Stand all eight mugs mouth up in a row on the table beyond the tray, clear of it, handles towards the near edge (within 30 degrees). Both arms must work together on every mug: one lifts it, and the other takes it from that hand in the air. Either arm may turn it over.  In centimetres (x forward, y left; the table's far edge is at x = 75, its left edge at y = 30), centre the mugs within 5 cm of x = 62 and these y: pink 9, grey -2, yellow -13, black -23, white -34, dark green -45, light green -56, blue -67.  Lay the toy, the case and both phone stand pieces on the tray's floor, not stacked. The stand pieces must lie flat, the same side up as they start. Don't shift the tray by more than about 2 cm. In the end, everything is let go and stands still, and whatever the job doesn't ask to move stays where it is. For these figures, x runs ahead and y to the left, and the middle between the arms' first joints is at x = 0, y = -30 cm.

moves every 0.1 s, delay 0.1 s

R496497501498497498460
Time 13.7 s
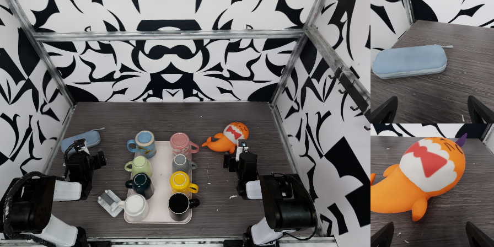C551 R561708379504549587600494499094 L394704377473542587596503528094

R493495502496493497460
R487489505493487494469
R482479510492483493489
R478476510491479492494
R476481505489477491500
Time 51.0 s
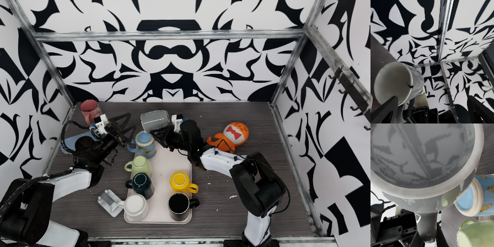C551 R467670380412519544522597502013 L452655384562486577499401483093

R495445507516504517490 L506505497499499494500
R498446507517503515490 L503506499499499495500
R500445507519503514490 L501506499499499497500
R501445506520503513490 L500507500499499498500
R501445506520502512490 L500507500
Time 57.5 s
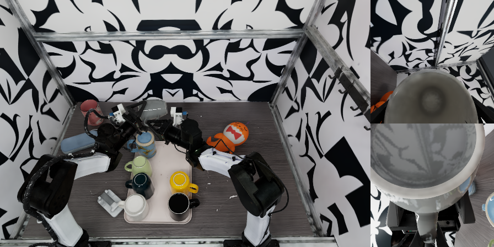C551 R466657382412499548508598516013 L465654398561482577493402483093

L499504500
L498504500
L498504500
L498504501
L499503501
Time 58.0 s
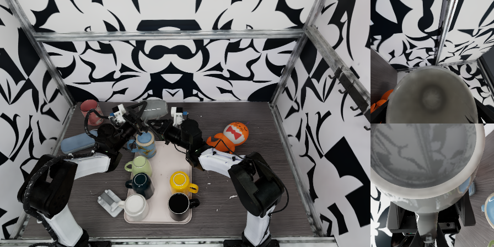C551 R466657382413499549508598516013 L465655398561483577494402483093

hold
hold
L500500501500499500469
L500500502500499500469
L500500502500500500483
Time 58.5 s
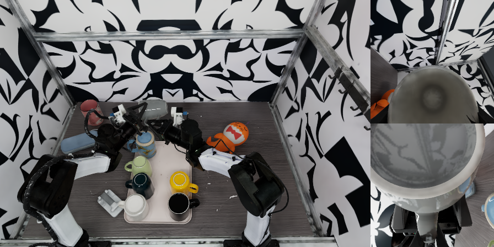C551 R466657382413499548508598516013 L465655398561483577494402484081

L499500502500499500483
L499499502500500500483
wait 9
L501498501
hold
hold
hold
hold
R499499499500500500532
R500500499500500500532
R499501499499500499524 L499498500
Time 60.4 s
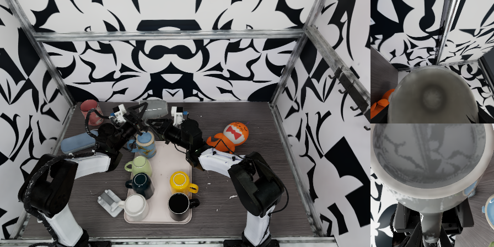C551 R466655382413496549506598519043 L466657399562486577495401487081

R499507499496500498500 L499491498503499499490
R499507500496500498500 L499490498503499499490
R499507499496499498500 L498490498503499499490
R499507499496499498500 L497491499503499499490
R509507494496499498500 L487490504503499500490
R520508489496500498500 L477490510503499500490
R531509482499499495500 L470493518502499507490
R537509477501497493500 L468494524501498514490
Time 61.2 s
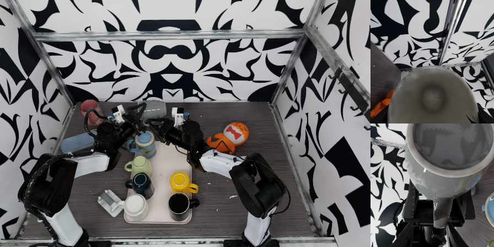C551 R469657379412499548508598517044 L460658401560488579496401487081

R534510480506495488500 L474498524500499520490
R528516480508493484500 L480504521498500525490
R521523479509491480500 L482510518496501527490
R519529477508491478500 L481513518496501528490
R520532477508490478500 L480514518496501529490
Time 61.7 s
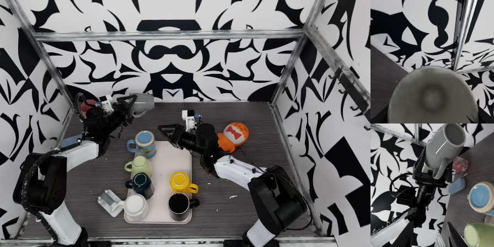C551 R479657372410506543521593531044 L449659412557506582524403491081

R520533477508490477500 L478516519496501529490
R521534477508490477500 L478520520495501529490
R521535476507490477500 L478527521494502529490
R522536475507490477500 L477531520493502530490
R523537474507489477500 L476530520493501530490
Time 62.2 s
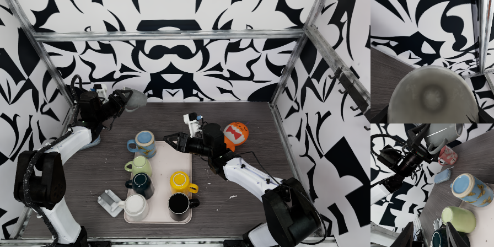C551 R485662365409522535538579548044 L440662422550527582555417494081

R523538474507489478500 L474527519493501530490
R523538473506489478500 L473524519494501529490
R524537472506488478500 L472524518494501529490
R524536472506488478500 L472525517493501529490
R525535472506488479500 L472526516493501529490
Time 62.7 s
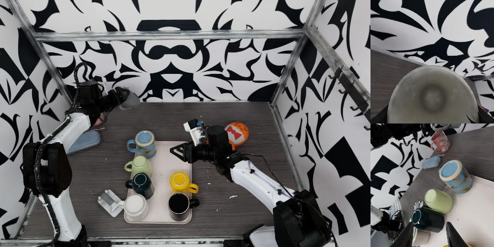C551 R492669357413539530549559564044 L430668431536547581581441498081

R525534472506488479500 L472526516492501529490
R525534472505488479500 L470527515492501529490
R526534473505488478500 L469526515492501529490
R527535474505488478500 L468528513492501529490
R528533474505489478500 L467528512492501529490
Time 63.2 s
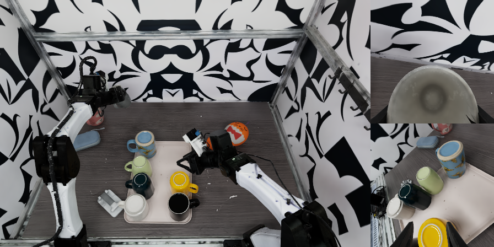C551 R499676349419554523548537579044 L420675439518561577596472500081

R528531475505489478500 L470532508492502527490
R529531474505489478500 L472535505493502525490
R529532474504488478500 L479539497494501518490
R528533474503488478500 L485539493496501511490
R523529478500492482500 L491530494498500506490
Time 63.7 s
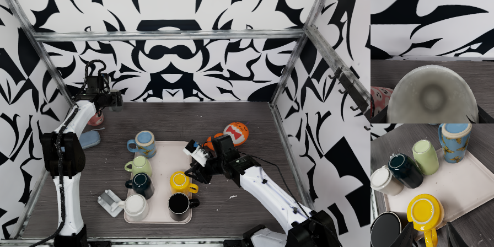C551 R506682344430568522541514590044 L412688441502569572600498499081

R523529478499492483500 L494523494500500503490
R522528478498492484500 L495510499504500502490
R521527477498492485500 L496507500505500501490
R518525479496494487500 L496505498504500501490
R515522480495496489500 L496499499505499501490
